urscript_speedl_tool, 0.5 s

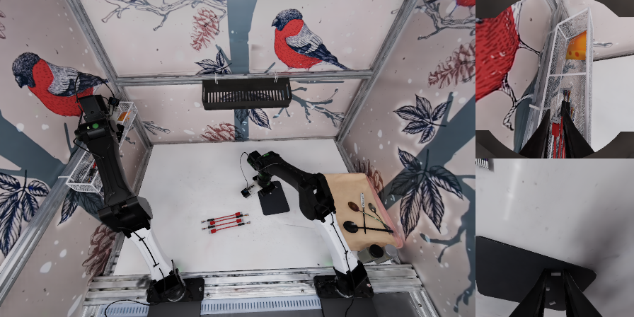R 111 875 502, 0 100 -3, -50 2 87, 25. L -502 516 565, -54 59 60, 80 57 16, 19. Camera 891, -1 77 64, 100 1 0

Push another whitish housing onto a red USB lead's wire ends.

speedl(in_tool([-0.001, 0.003, -0.009, -0.02, 0.00, 0.00]), a=5) # right
rq_move(255) # right
speedl(in_tool([0.008, 0.009, -0.046, 0.17, 0.01, 0.15]), a=5) # left
rq_move(201) # left
